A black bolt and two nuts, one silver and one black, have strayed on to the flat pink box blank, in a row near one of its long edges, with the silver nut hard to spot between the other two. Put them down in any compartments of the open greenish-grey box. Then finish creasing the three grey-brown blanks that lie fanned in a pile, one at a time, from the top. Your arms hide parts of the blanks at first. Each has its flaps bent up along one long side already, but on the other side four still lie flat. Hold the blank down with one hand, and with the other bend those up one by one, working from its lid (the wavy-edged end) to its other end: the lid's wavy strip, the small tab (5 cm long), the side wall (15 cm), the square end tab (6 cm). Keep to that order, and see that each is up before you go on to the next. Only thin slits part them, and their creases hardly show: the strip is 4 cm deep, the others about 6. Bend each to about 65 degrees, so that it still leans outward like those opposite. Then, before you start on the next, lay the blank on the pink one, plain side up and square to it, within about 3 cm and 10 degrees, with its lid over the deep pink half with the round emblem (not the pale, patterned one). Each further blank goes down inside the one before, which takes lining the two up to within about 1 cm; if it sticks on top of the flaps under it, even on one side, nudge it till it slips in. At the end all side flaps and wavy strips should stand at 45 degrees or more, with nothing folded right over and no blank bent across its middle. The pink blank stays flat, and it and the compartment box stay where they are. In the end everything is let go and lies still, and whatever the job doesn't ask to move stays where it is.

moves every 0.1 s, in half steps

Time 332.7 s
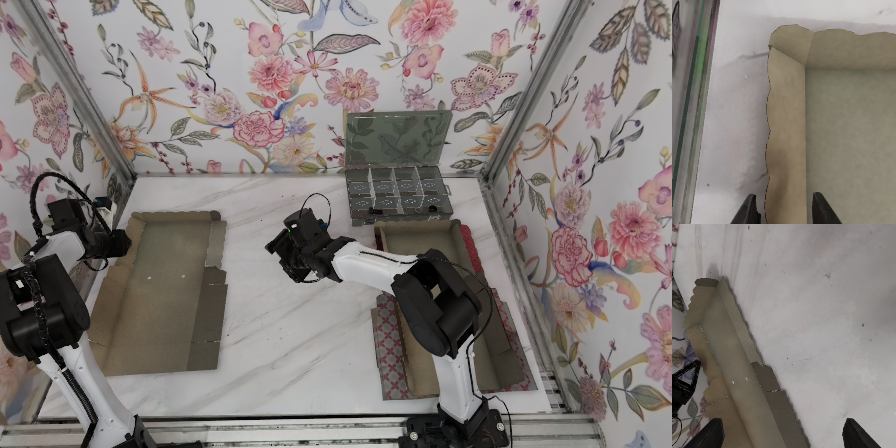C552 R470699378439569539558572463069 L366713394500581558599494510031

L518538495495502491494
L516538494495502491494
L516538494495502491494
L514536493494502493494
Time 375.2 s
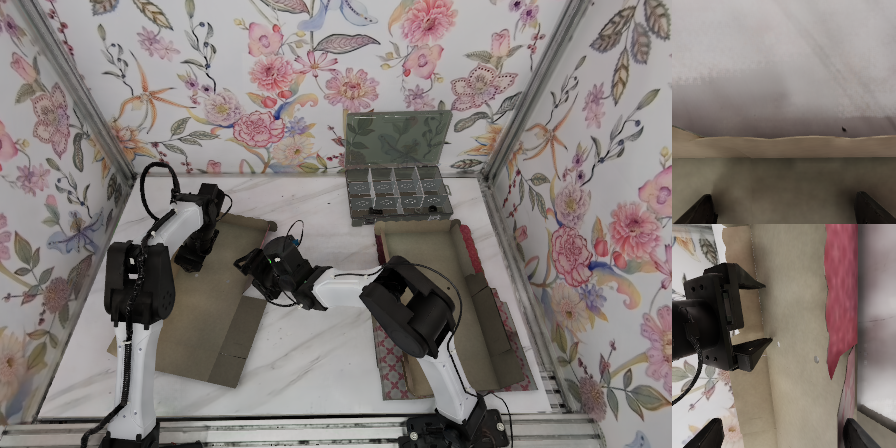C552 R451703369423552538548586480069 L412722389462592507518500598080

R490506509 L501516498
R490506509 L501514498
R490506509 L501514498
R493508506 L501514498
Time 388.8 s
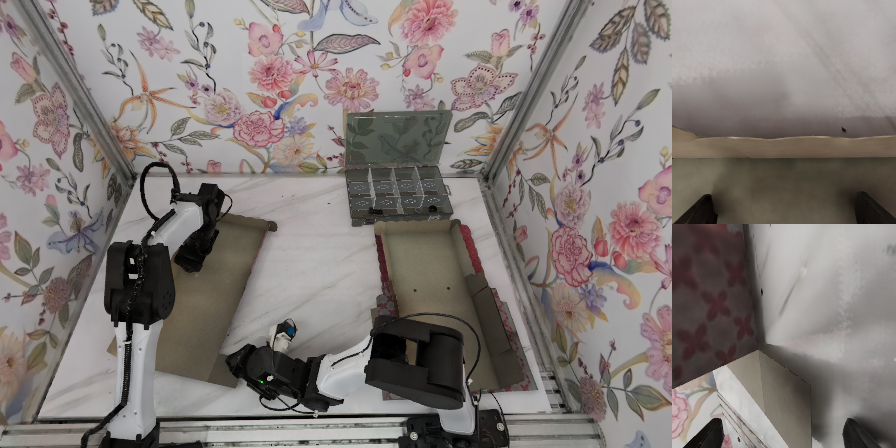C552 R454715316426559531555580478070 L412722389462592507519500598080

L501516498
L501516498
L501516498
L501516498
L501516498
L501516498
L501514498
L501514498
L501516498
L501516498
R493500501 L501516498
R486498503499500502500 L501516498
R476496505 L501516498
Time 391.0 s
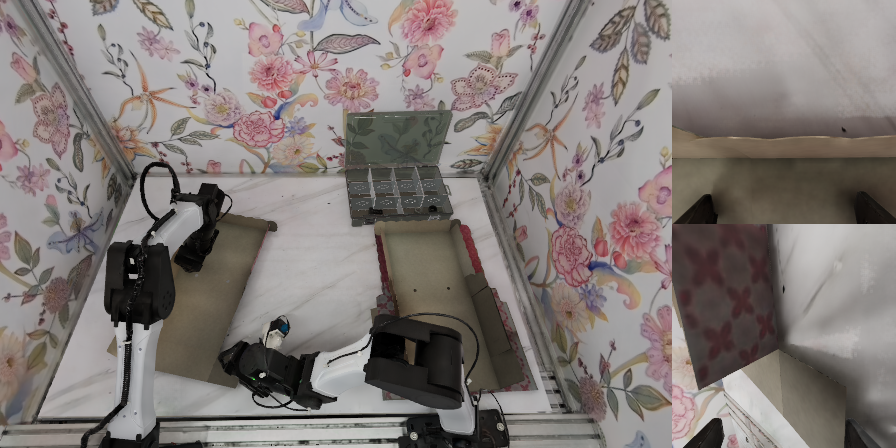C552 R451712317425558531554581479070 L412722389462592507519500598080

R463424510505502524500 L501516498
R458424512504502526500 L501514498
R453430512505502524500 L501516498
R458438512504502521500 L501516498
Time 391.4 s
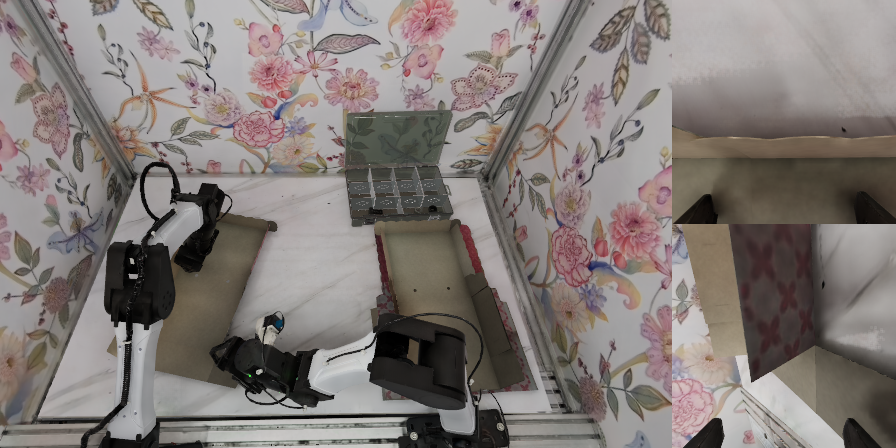C552 R447706317422553532549585480070 L412722389462592507519500598080

R460448511503502519500 L501516498
R464458513504502517500 L501514498
R467468510503502514500 L501516498
R474478509502502512500 L501516498
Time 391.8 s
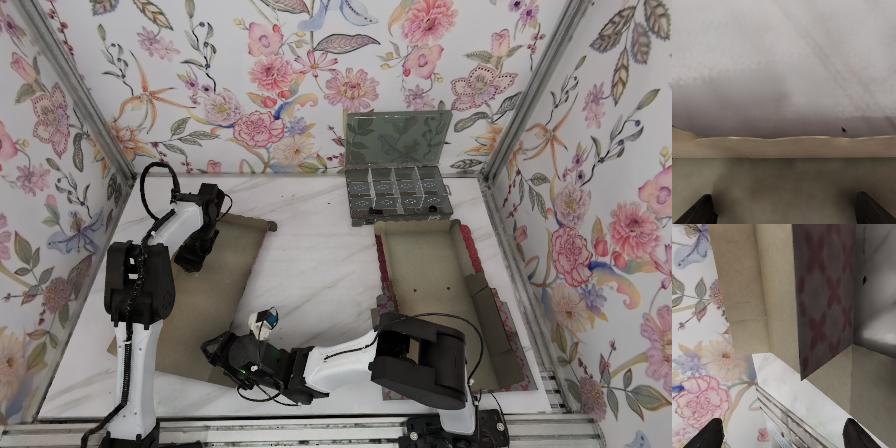C552 R443701318419549532545587480070 L412722389462592507519500598080

R479484508502502510500 L501514498
R483490508500502509500 L501514498
R485492509501502507500 L501516498
R484492506501502507500 L501516498
R484492506501502507500 L501514498
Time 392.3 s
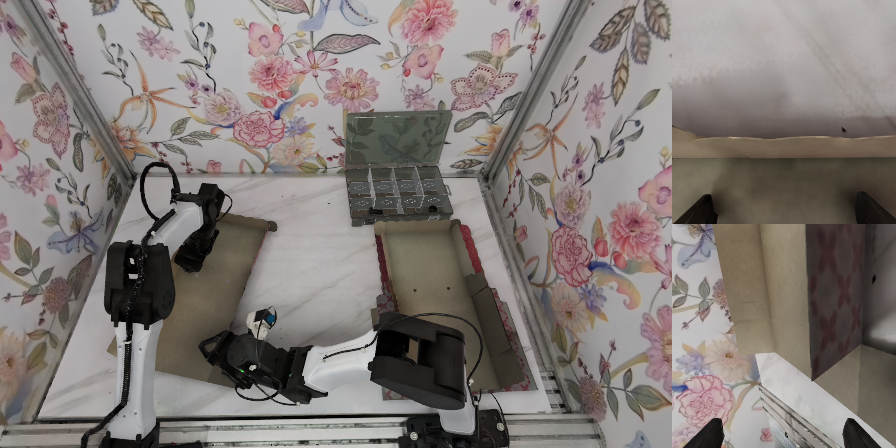C552 R443700318419549532545587480070 L412722389462592507519500598080

R486492507501502507500 L501514498
R491490507501500507500 L501514498
R493488506501500507500 L501516498
R496488505 L501516498
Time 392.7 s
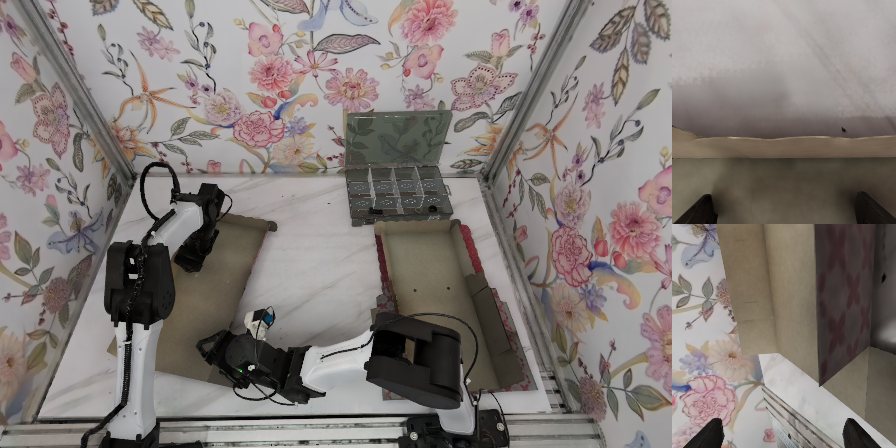C552 R441700318418547532543588480070 L412722389462592507519500598080

R497494503 L501514498
L501516498
L501514498
L501516498
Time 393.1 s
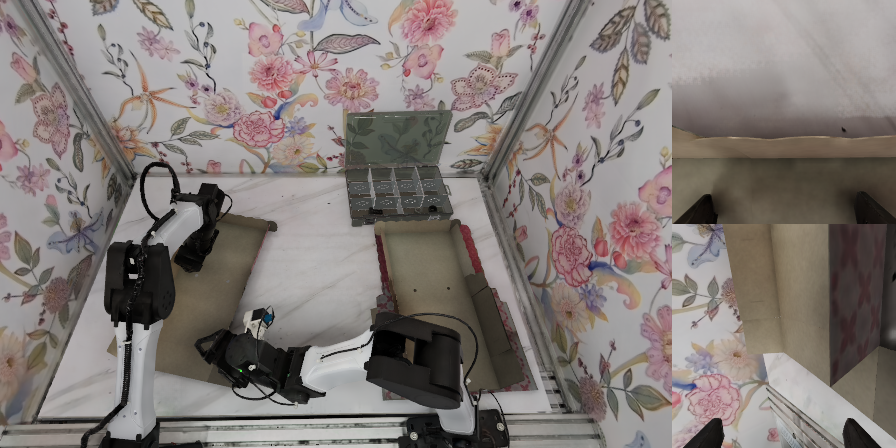C552 R441699318417546533541589481070 L412722389462592507519500598080

L501516498
R528504495502500494500 L501516498
R557504490504502491500 L501516498
R581504485503502488500 L501514498
R594492484505502489500 L501514498
R588478484505500493500 L502516496
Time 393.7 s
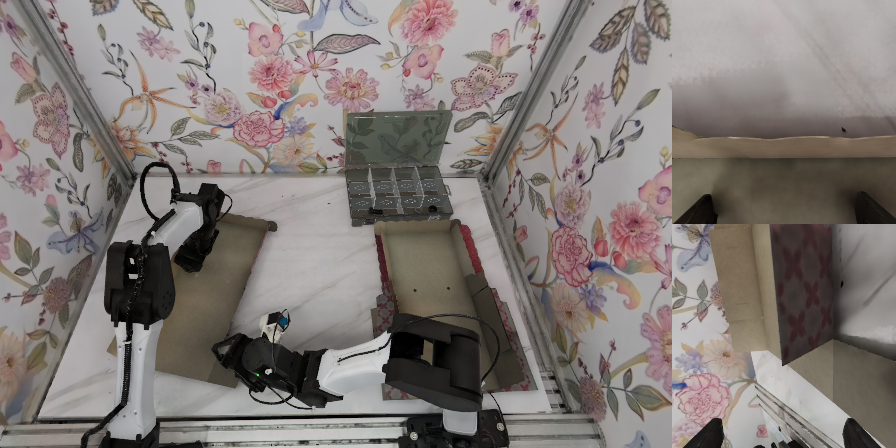C552 R451700317419549533545587480070 L412722389462592507519500598080

R585482480502500494500 L501514498
R558516482498498488500 L501516498
R531548485496498485500 L501516498
R511570490495498482500 L501514498
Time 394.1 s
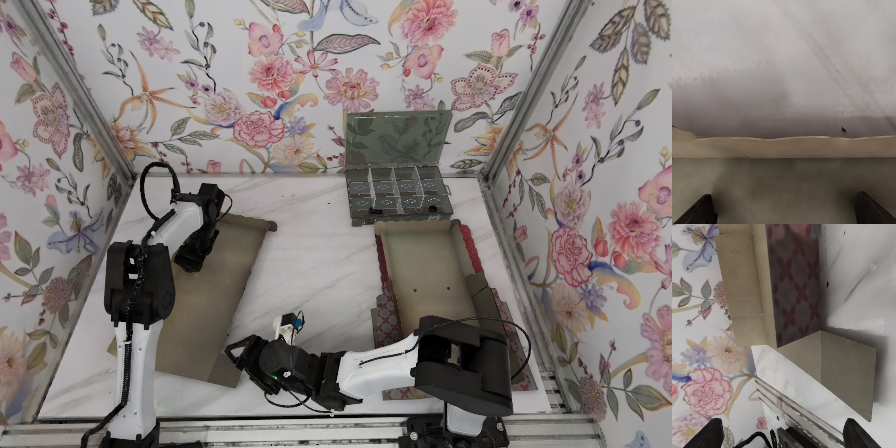C552 R457700315420550533546587480070 L412722389462592507519500598080

R506582492493498482500 L501514498
R503564493495498487500 L501516498
R498542495497498492500 L501516498
R495524496497500497500 L501514498
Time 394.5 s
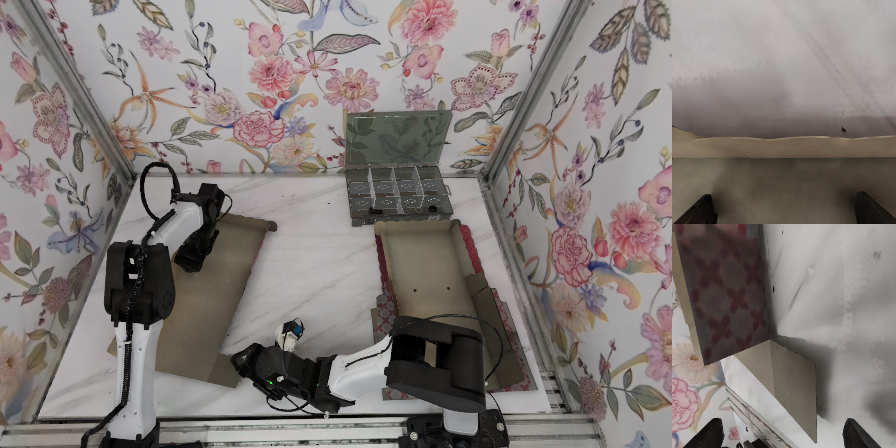C552 R458711315425558531554582478070 L411722389462592507519500598080

R494520498499500497500 L501516498
R496518498 L501514498
R494514499499500497500 L501516498
R489510500500500496500 L501514498
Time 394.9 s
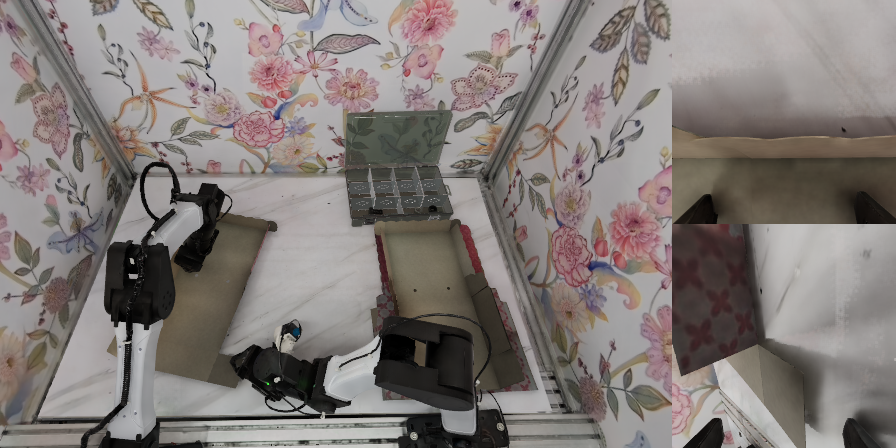C552 R457714315425559531555581478070 L411722389462592507519500598080

R485506500 L501514498
R490508498 L501516498
R501512498499500493500 L501516498
R506512496499500493500 L502516496
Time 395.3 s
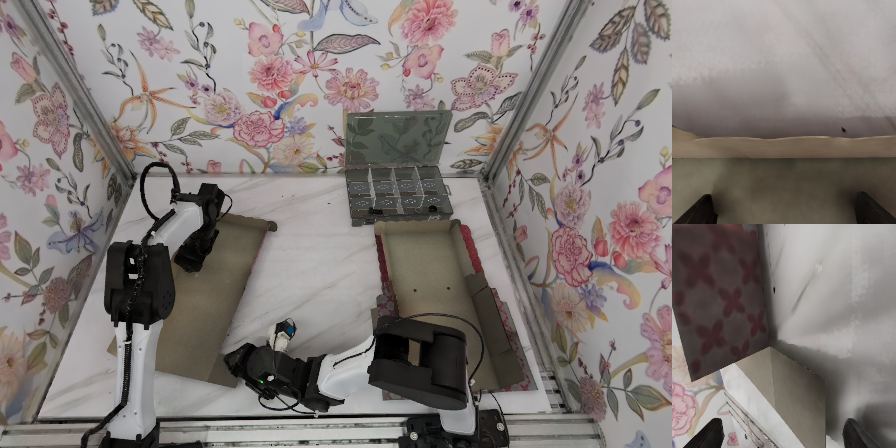C552 R454713316424558531553582478070 L411722389462592507519500598080

R508510497499500493500 L502516496
R509512495499500493500 L501514498
R509512495499500493500 L501516498
R509512495499500493500 L501516498
R509512495499500493500 L501514498
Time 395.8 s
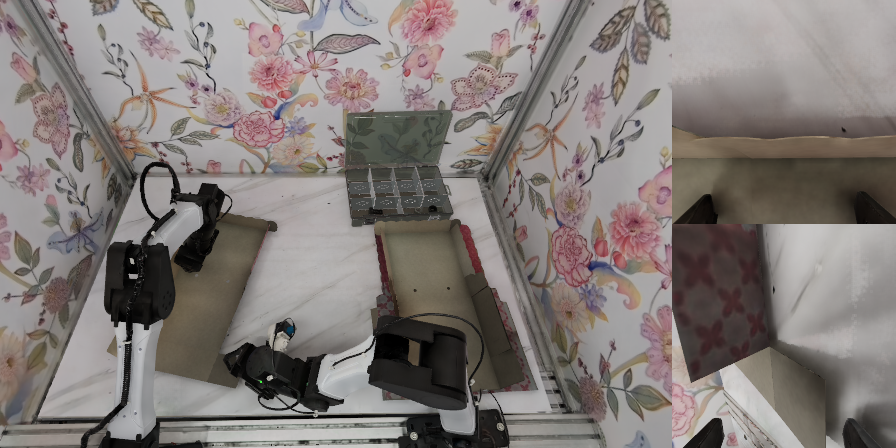C552 R454713316425558531554581478070 L411722389462592507519500598080

R509510495 L502516496
R506506496 L501516498
R503504499 L501516498
R502500501 L502516496
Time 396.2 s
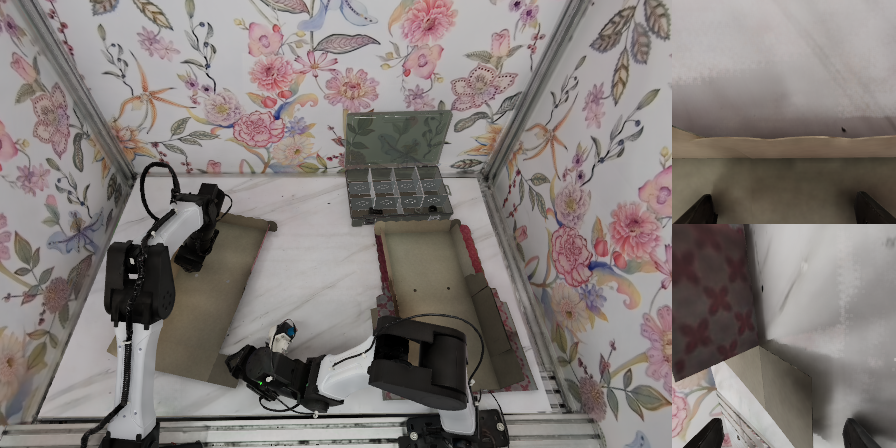C552 R455714315426560531556580478070 L411722389462592507519500598080

L501516498
L501516498
L501514498
L502516496
R492498503 L501516498
R482498505501500503500 L501516498
R475500507 L499514497
R475504507 L502516496
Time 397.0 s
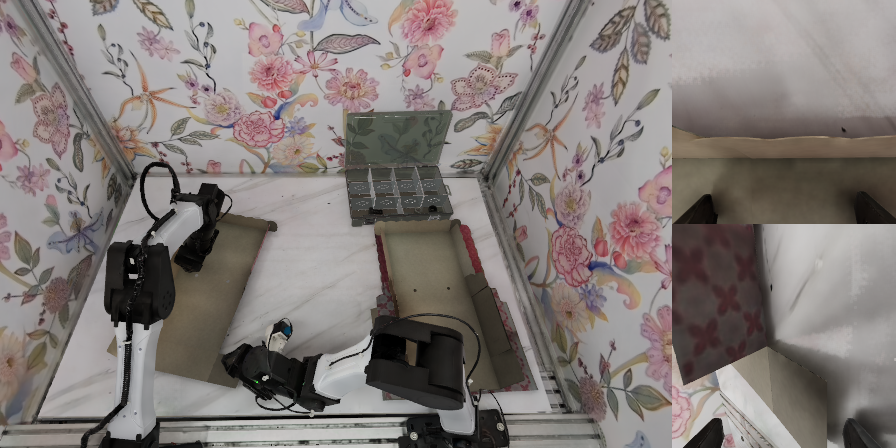C552 R452714316426559531555580478070 L411722389462592507519500598080

R482506507501500503500 L501516498
R484506506 L501516498
R482504505 L501514498
R477500508 L502516496
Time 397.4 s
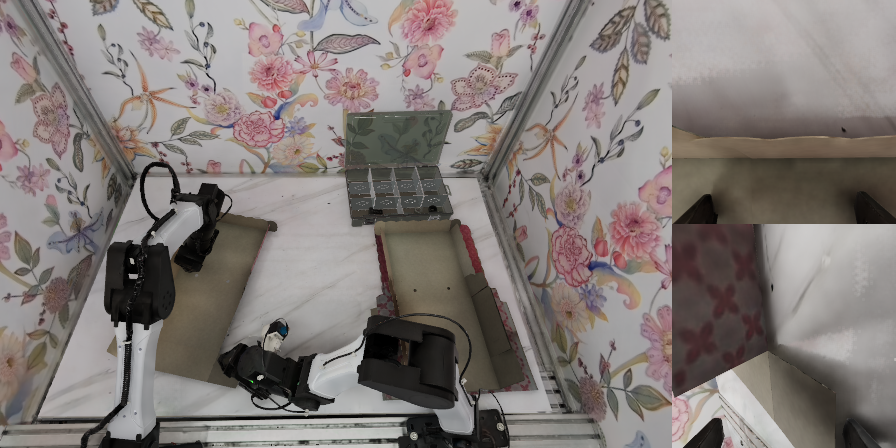C552 R450715316426559531555580478070 L411722389462592507519500598080

R482498507 L501514498
R491502505 L501516498
R498506504 L501514498
R498508504 L501514498
R498506504 L501514498
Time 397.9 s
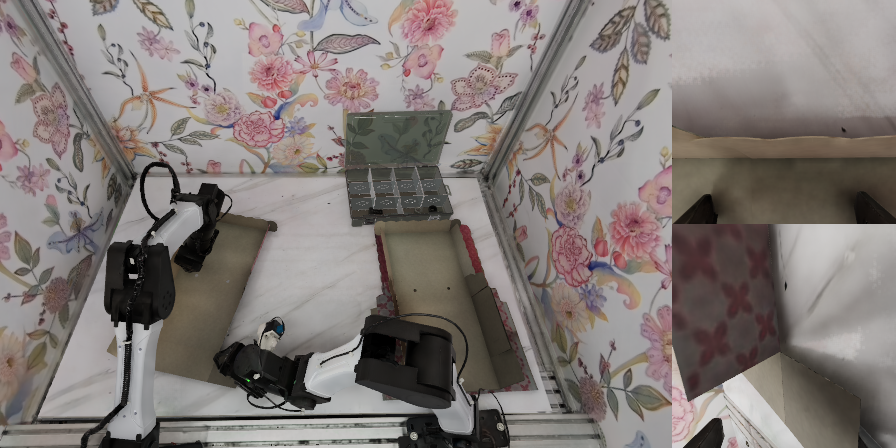C552 R448714316425558531554581478070 L411722389462592507519500598080

R500508504 L501516498
R499504502 L502516496
L502516496
R498498499 L502516496
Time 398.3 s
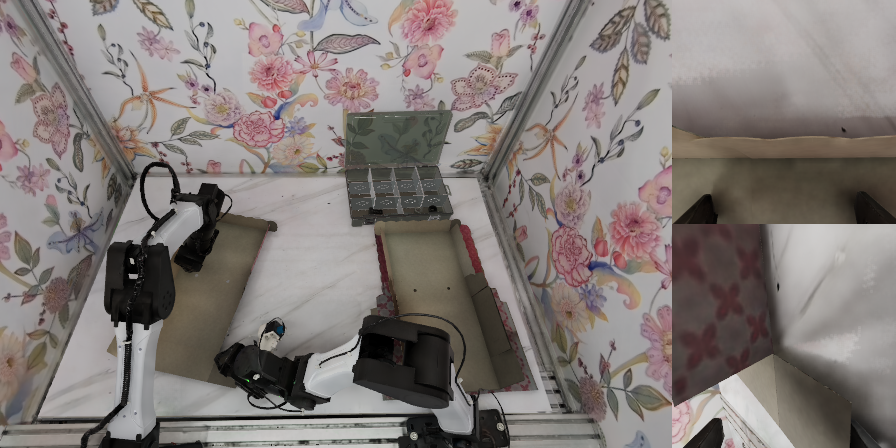C552 R448715316425559531555581478070 L411722389462592507519500598080

R497496501 L502516496
R497496501 L501516498
R498496499 L501516498
R496498498 L502516496
L502516496
L501516498
L501514498
L501516498
L502516496
R500488500501500503500 L501514498
R503478499500500504500 L501514498
R502468501501500507500 L501516498
R500458500500500509500 L501516498
R498446499502500512500 L501514498
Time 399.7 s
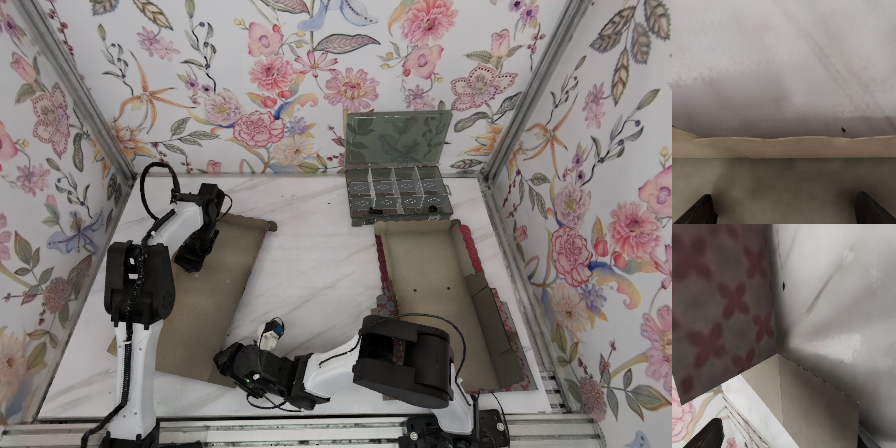C552 R448714317425558531554582479070 L411722389462592507519500598080

R496436500503500514500 L501516498
R491434500502500516500 L502516496
R488436502502500516500 L502514496
R490446502501500513500 L501516498
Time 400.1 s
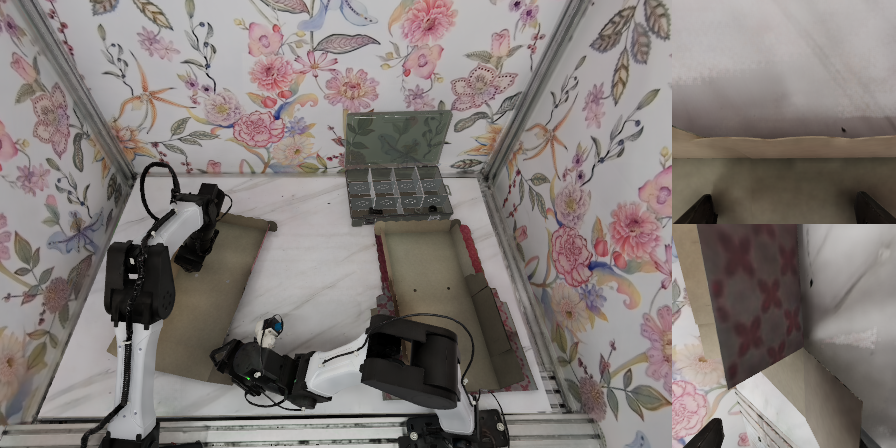C552 R447709317422555531551584479070 L411722389462592507519500598080

R491452500502500512500 L501516498
R494456499502500510500 L501516498
R496460500500500509500 L502516496
R495460502500500509500 L501514498
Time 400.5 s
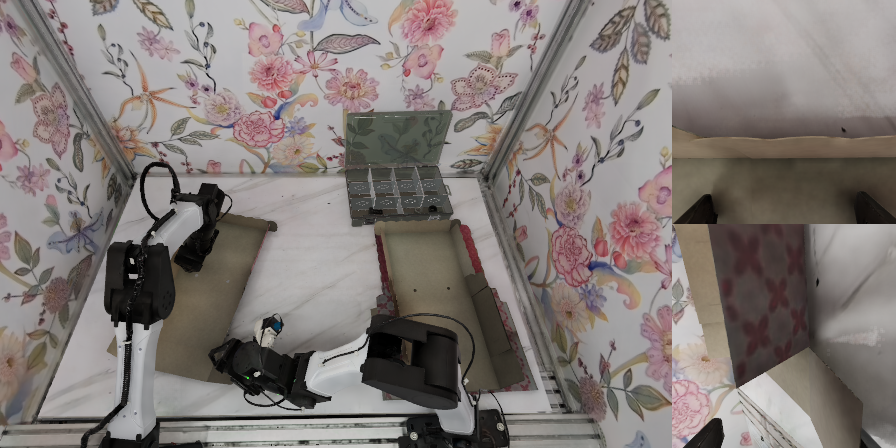C552 R446708317422554532550584479070 L411722389462592507519500598080

R495460502500500509500 L502516496
R496466500500500509500 L502516496
R498480499 L502516496
L501516498
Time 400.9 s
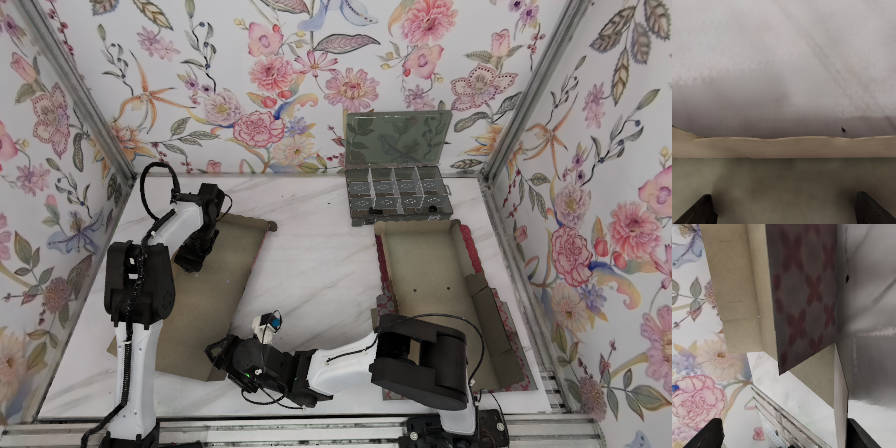C552 R446703317420550532546586480070 L411722389462592507519500598080

R503504499 L502516496
R503504499 L502514496
R503504499 L502516496
R503504499 L501516498
R503504499 L502516496
R502504501 L501514498
R503504499 L502516496
R503504499 L501516498
R503506499 L502516496
R495500502 L501516498
R489492504501502503500 L501516498
R482488505 L501514498
R475484507500502504500 L502516496
R472484510 L502514496
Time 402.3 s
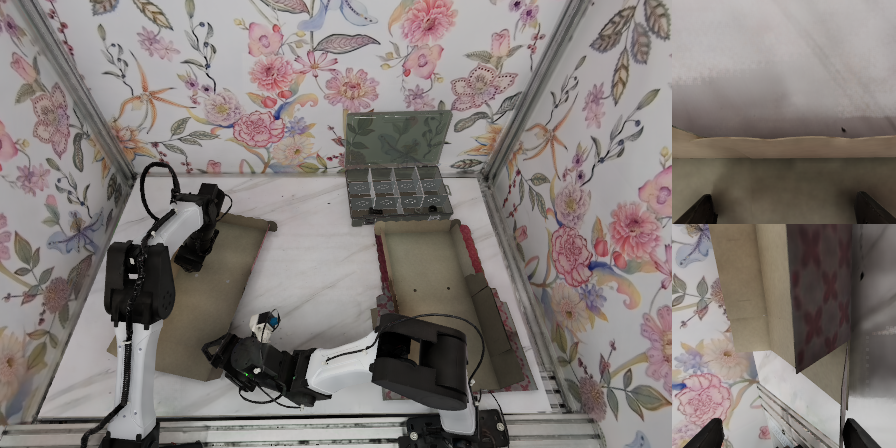C552 R444700317418548532544588480070 L411722389462592507519500598080

R473492508501502503500 L502516496
R480504506 L502516496
R487516505 L502516496
R491522505 L502514496
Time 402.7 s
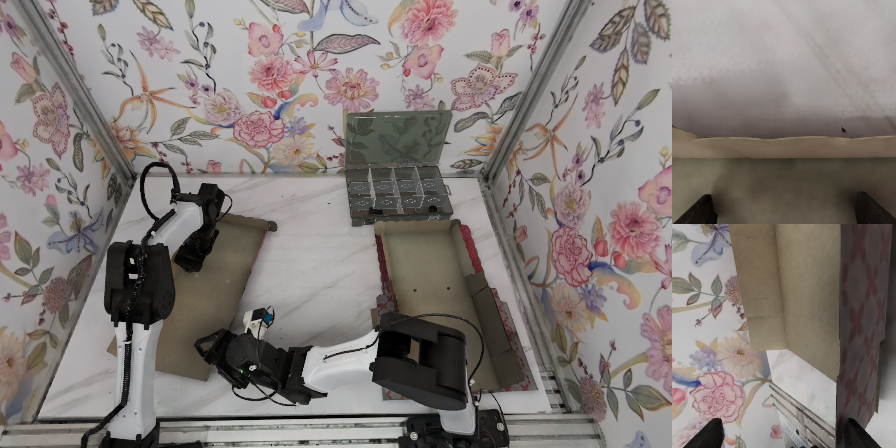C552 R441697318417545532541589480070 L411722390462592507519500598080

R494524504 L502514496
R494524504 L502516496
R494524504 L501516498
R497522503 L502516496
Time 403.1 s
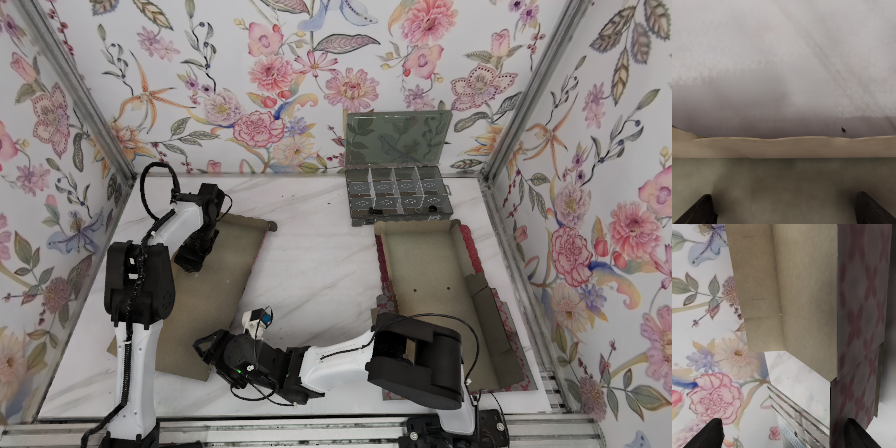C552 R440699318417546532542589480070 L411722390462592507519500598080

R501516503 L502516496
R502508501 L502514496
R501502503 L502514496
L502514496
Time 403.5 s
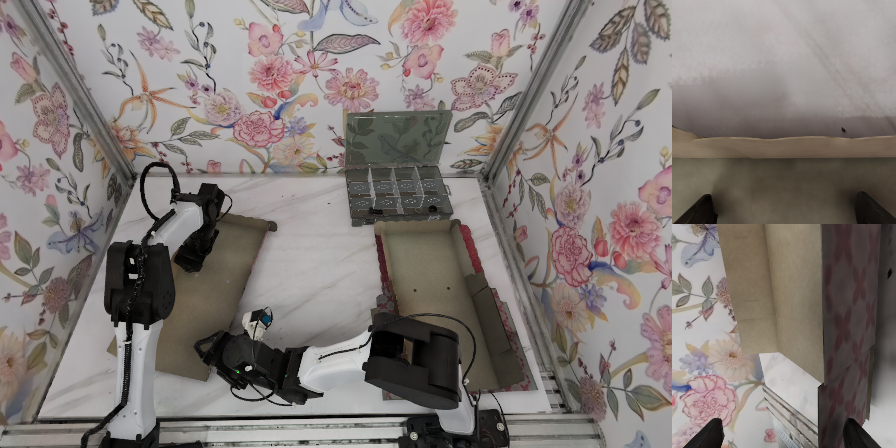C552 R440700318418547532543588480070 L411722390462592507519500598080

L502516496
L501514498
L502516496
R511476505499500502495 L507476494497500497495
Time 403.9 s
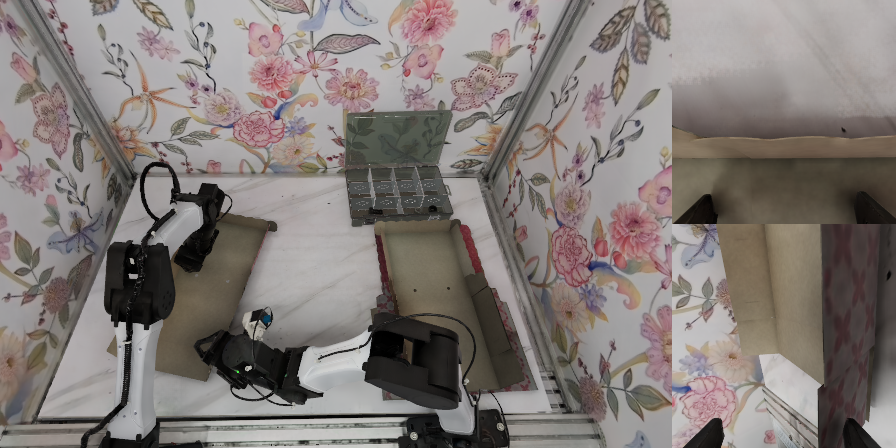C552 R440700318418548533543588480069 L411722390462592507519500598079

R523450508499500502495 L515438491497500497495
R531434518502500496494 L513412486500506496494
R537416529502500494494 L511388481502512494494
R534436541506502481494 L505390478507528494494
